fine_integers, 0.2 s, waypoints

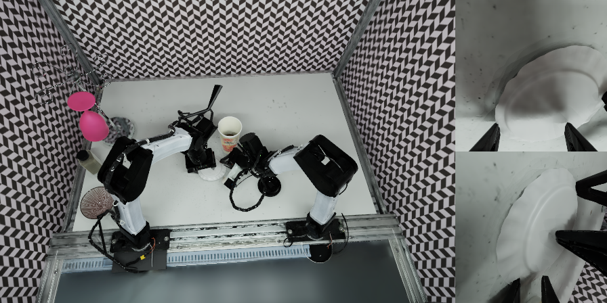R 278 -2 17, 29 70 -65, 24 61 76, 17. L 250 78 26, -8 -17 -98, 12 -98 16, 61. Camera -146 15 927, 46 -3 -89, -6 -100 0
27798,-161,1731,5164,26646,12181,1676,24966,7788,2552,29697,1765,-1300,6121

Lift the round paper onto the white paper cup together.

27018,653,1636,4886,27013,12314,1700,25734,5786,4022,28763,2653,1047,6000
